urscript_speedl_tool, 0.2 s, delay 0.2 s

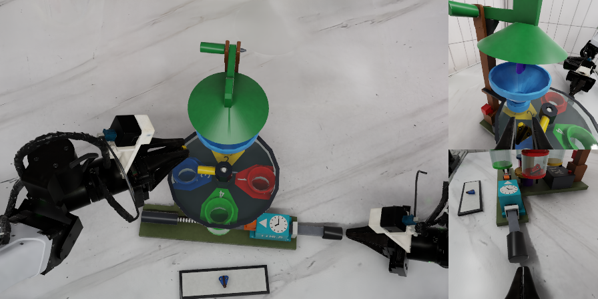R 232 827 211, -88 40 24, 26 0 97, 0. L -62 677 299, 90 12 42, 44 -9 -90, 15. Camera 853, 1 91 41, 100 -1 0

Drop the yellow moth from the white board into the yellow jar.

speedl(in_tool([0.000, 0.000, 0.000, 0.00, 0.00, 0.00]), a=5) # right
rq_move(255) # right
speedl(in_tool([-0.005, 0.001, 0.001, 0.00, -0.03, -0.01]), a=5) # left
rq_move(232) # left
